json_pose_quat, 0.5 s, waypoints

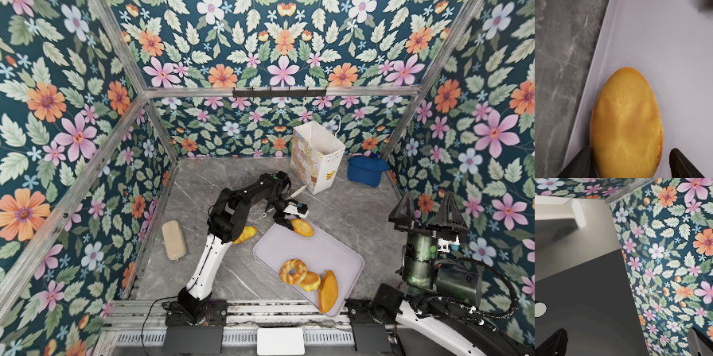R 169 -307 457, 83 -21 52, 56 27 -79, 94. L 326 -50 44, -37 -59 -71, -86 52 2, 63. Camera -115 62 881, 63 0 -77, -1 -100 -1
{"right": {"position": [0.169, -0.307, 0.457], "rotation": [0.663, -0.217, 0.441, -0.565], "gripper": 0.094}, "left": {"position": [0.326, -0.050, 0.044], "rotation": [0.334, 0.459, -0.804, 0.178], "gripper": 0.063}}

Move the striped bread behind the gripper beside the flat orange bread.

{"right": {"rotation": [0.663, -0.221, 0.441, -0.563]}, "left": {"position": [0.246, -0.015, 0.107], "rotation": [0.293, 0.472, -0.811, 0.181], "gripper": 0.064}}
